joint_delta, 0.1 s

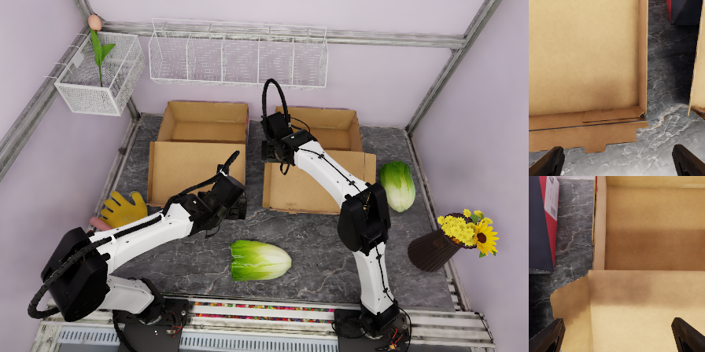R joints 35 126 115 -50 19 29, 475 -40 147, 57 0 -82, 1 -100 1, 91. L joints -42 79 51 -29 -24 -33, 298 126 127, 63 -4 -78, -4 -100 2, 92. Camera -118 4 908, 55 1 -83, 5 -100 2

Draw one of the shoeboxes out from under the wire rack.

R466483501519473464500 L446544542471452428500
